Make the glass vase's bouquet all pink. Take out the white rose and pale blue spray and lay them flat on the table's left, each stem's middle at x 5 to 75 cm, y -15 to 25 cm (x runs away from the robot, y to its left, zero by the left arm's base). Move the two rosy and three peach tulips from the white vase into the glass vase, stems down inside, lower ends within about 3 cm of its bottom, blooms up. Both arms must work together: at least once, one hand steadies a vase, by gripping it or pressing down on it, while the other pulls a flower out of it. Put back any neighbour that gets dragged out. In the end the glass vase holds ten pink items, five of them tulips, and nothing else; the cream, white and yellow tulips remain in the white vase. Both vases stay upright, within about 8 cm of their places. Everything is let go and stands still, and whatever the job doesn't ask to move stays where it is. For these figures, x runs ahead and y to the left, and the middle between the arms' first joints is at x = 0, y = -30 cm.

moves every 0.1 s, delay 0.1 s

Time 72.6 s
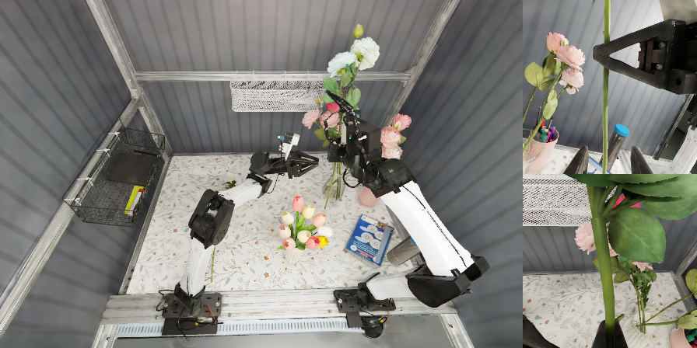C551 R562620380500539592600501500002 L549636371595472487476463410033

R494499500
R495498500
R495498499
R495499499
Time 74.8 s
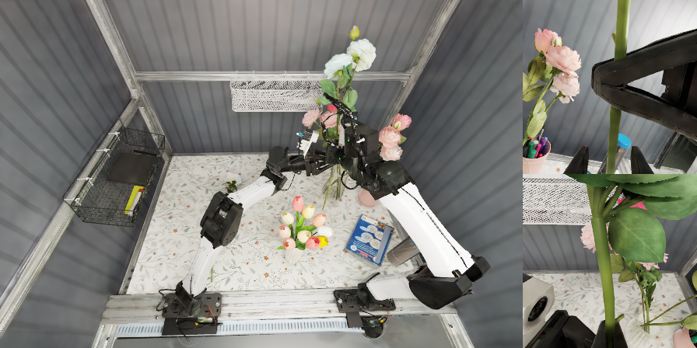C551 R560620380498538593600502501002 L564632370595473487476461411033

hold
L501499501502499499467
L501499501502499499467
L501500501502499499487
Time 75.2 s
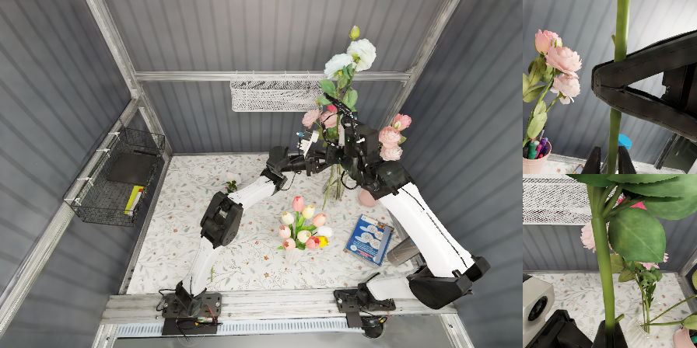C551 R560620380499537593600502501002 L564632370595473486476462411003

hold
hold
hold
hold
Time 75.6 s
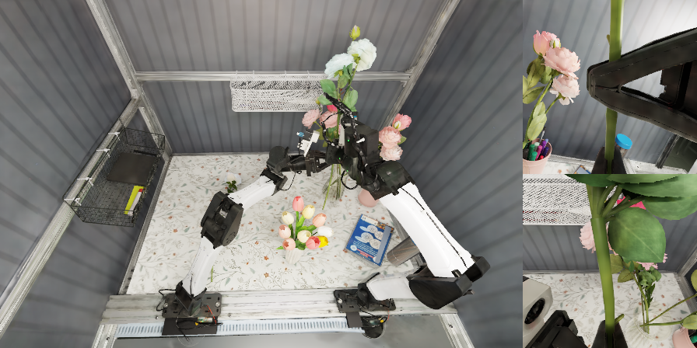C551 R560620380499537593600501500002 L564632370595472486476463410002

hold
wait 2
R500500500500500500529
R499500500500500500529
R500500499500500500520
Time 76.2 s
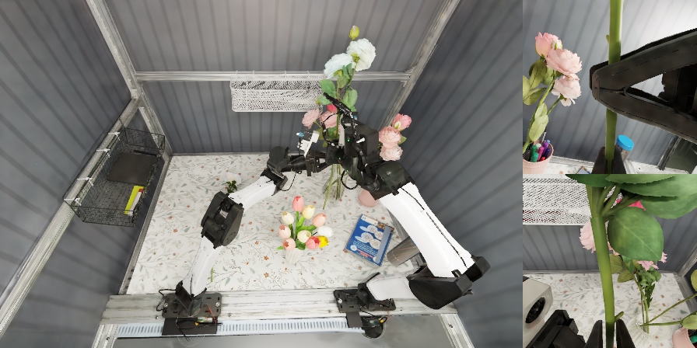C551 R560620380499537593600501501029 L565633371595472489478462410002

R500500500 L499497496
L498495495
L498495495
R504500494499502498500 L498495495
R508500487498504497500 L498495495
R509487474504504496500 L498496495
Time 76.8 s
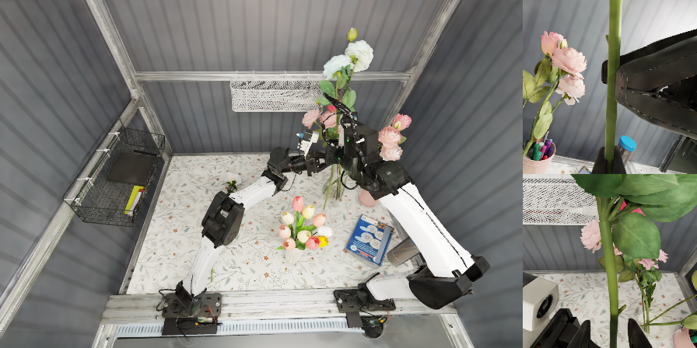C551 R560620379499538593600501501029 L565634371595472489478462410002

R511472461510505495500 L498495496
R506463445519503493500 L496501500499497503499
R503463437526502490500 L493508505498492507499
R492479435527499488500 L476518503496485514499
